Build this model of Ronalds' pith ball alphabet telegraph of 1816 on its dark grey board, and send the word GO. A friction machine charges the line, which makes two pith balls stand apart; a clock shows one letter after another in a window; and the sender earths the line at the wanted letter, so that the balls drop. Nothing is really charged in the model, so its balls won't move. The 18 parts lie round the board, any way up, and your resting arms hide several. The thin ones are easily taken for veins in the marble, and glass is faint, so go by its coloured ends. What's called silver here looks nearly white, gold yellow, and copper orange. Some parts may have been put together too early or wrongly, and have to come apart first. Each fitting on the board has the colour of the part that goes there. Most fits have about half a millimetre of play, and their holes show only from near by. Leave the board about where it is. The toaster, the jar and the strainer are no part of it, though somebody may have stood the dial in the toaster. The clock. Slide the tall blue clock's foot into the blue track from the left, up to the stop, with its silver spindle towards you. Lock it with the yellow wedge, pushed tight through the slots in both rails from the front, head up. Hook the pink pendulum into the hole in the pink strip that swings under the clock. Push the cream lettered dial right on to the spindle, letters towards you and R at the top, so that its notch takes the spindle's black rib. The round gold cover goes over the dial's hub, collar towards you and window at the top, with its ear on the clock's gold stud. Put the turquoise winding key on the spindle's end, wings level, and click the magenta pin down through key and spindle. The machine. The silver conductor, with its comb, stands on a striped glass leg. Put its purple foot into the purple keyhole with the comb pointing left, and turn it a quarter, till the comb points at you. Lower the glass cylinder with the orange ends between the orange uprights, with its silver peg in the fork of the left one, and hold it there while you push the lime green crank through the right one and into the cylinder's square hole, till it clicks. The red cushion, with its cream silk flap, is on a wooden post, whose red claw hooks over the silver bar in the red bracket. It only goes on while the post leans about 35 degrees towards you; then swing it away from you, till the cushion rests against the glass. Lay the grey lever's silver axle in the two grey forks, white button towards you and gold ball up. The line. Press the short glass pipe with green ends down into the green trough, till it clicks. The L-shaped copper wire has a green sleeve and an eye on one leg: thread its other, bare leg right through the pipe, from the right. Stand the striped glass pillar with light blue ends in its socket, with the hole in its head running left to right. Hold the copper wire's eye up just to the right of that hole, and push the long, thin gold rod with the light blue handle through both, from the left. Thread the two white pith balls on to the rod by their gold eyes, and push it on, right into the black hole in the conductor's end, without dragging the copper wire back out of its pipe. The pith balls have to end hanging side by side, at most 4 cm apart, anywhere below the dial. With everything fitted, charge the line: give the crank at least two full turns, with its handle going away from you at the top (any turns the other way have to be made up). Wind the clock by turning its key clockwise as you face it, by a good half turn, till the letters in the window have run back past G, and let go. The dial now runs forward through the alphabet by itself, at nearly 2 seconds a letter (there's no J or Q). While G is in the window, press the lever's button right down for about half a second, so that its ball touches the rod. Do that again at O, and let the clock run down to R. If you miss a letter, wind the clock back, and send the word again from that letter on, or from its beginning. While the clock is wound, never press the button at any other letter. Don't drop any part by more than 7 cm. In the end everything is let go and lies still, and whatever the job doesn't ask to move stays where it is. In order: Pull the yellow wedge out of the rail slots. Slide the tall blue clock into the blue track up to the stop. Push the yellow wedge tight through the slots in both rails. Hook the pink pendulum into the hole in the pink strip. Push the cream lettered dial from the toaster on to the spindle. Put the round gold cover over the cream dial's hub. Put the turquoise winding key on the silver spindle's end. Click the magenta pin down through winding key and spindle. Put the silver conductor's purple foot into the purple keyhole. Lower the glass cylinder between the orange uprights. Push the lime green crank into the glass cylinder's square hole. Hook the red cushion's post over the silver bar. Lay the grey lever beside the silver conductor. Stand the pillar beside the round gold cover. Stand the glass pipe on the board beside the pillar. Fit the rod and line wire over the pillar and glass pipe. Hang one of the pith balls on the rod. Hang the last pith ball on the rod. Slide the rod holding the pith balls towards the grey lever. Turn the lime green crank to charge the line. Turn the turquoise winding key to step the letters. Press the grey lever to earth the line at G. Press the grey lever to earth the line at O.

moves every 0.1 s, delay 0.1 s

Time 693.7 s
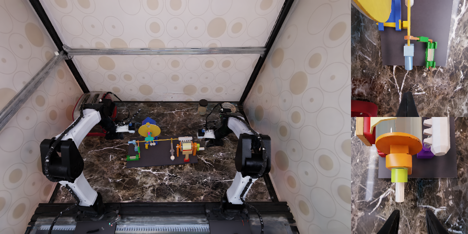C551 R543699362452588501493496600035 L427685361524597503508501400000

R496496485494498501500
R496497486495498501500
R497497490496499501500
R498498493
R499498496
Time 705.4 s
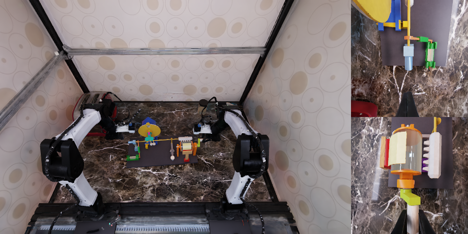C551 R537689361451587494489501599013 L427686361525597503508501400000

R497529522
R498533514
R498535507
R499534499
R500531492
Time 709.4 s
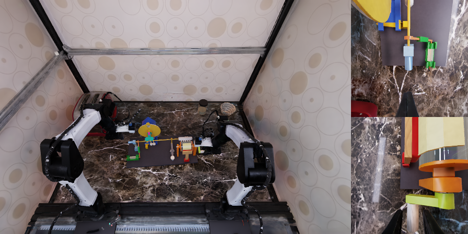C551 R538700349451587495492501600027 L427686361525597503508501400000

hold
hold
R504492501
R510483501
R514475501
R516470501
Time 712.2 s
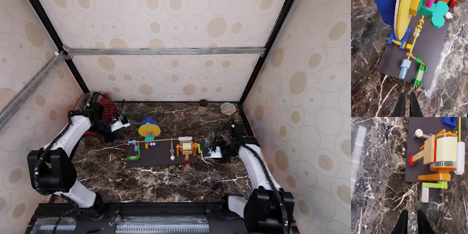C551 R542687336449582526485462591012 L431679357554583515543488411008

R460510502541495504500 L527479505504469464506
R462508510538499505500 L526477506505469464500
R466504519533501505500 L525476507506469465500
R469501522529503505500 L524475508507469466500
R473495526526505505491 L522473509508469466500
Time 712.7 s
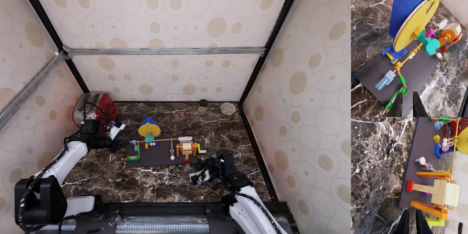C551 R525695327439563548474427563008 L439680352570560539567464435015

R474491526525505506491 L519471511509468466500
R476488527523506507500 L515470512509465465507
R477488526522505508500 L512469512510462464507
R477487526521505508500 L509468512511462463506
R476484526521504509500 L506465512511461462500
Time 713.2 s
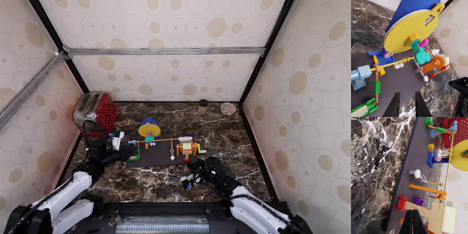C551 R515700330436553556472416546000 L449683346568537563569439461022

R476482525521504510500 L502462512512462463500
R477480524521504510500 L500461511512463463500
R478480523520503510500 L495462511511464464500
R479478523520503510500 L493465509510464464500
R481479522518502510500 L491466507509464463500
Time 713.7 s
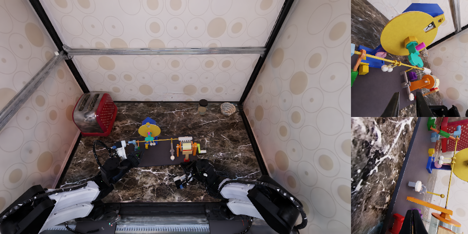C551 R507706334435548560470412538000 L458685344553520583558421482024

R481480521517502509500 L491467505509464462500
R482482521515502508500 L491471506507462460500
R482485520513502506500 L495474506506461459500
R487484516511502506500 L500475510506461458500
R492482511510502506500 L501481511504462459500
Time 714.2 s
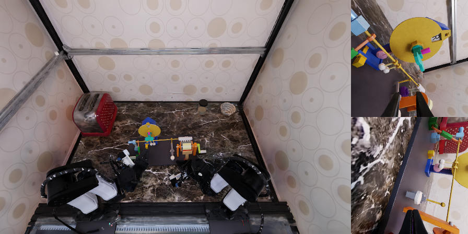C551 R501709339434543562470410531000 L463686344526508596538407497024

R496482508508503506500 L497484518503467464500
R498485506507503505500 L495486522503472470500
R498487505506503505500 L491491516502480480500
R498488505506503504500 L490497509501487489500
R499489504505502504500 L490499501500492494500
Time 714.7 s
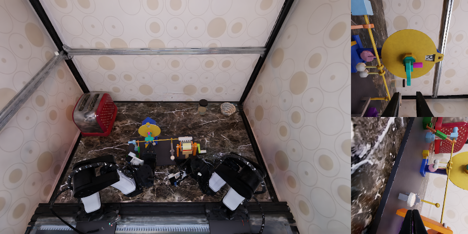C551 R500707340434539564472408527000 L467682351497500600504400500024

R500491503504502503500 L492499500500494496500
R500493502503501503500 L494499500501495497500
R501497501 L495497500501496497500
L496497500501497498500
R501502498 L498496501501498498500
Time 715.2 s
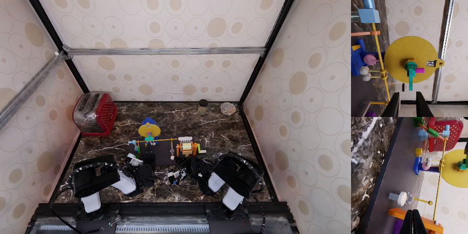C551 R499704342434534567475406523000 L465682351493501600502400501024

R501502498 L499496501
R501502499 L500497501
L500498500
hold
hold
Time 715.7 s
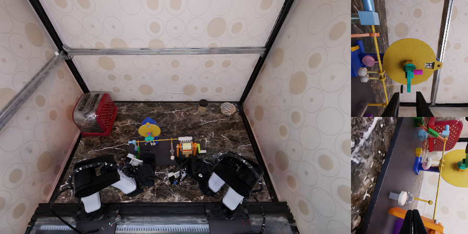C551 R499704342433534567476406523000 L465682351491500600500400500024

hold
hold
L500499507
L500499513
L500499518
L503500516
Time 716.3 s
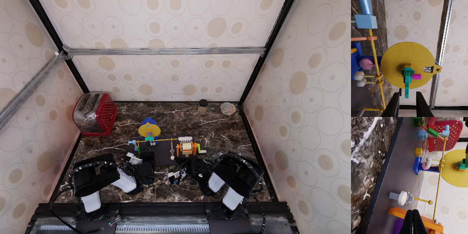C551 R499704342434534567475406523000 L463681353488500599498400499024

L505503513499504502500
L506505509499504503500
L506507508499504503500
L506506508499503503500
L505504509499503502500
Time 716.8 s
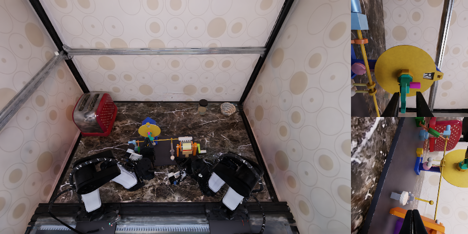C551 R500705341434534566475406524000 L463680358488499599498400499024

L505502510499503502500
L505504508499503502500
L505505505499503503500
L506506502498503503500
L505505501498503503500
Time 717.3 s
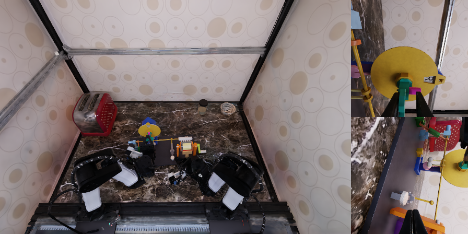C551 R500705341434534566475406524000 L463680361488499599497400498024

L505505501499503503500
L505504501499503502500
L503504501499502502500
L502502500
L501502500
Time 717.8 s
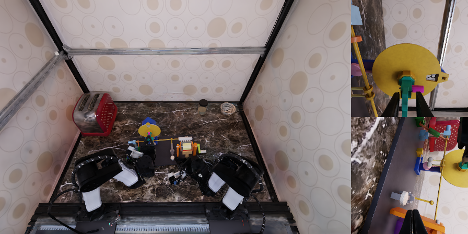C551 R500705341434534566475406524000 L464681361491499600498400499024

hold
L500501500500500501476
L500501500500500501476
L500500500500500500492
L500499500500500500495
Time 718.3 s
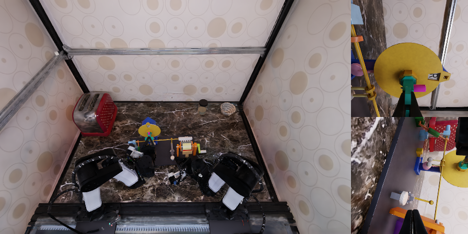C551 R500704341434534567475406524000 L464681361491500600500400500005

L500499500500500500495
L500499500500500500495
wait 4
L500499500499500507495
L500500500499500514495
L500500500498500525495
L500500500497500532495
L500500500497500540495
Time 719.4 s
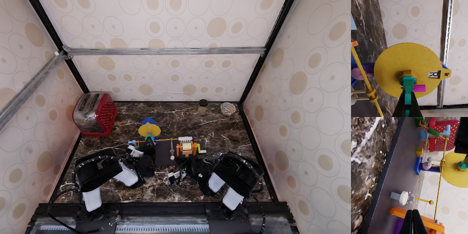C551 R500704341434534567475406524000 L464681361491500600513401501005

L500500500496499546495
L500500500496499550495
L500500500496499552495
L500500500496499553495
L500500500496499554495
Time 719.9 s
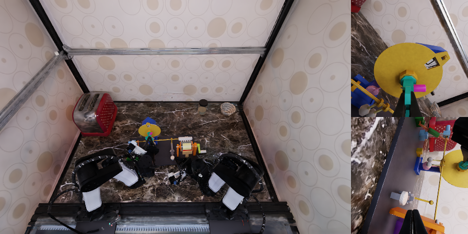C551 R500704341434534567475406524000 L464681361491500600562421505006

L499500500496499554495
L499500500496499554495
L499500499496499554495
L499500500496499553495
L499500500496499553495
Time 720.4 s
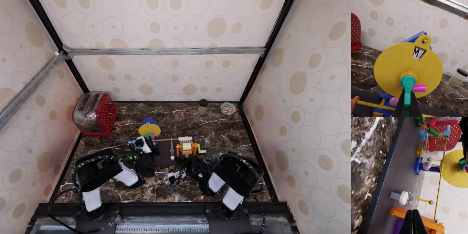C551 R500704341434534567475406524000 L465681361491499600596473508006

L499500500496499553495
L499500500496499553495
L499500499496499553495
L499500500496499553495
L499500500496499553495
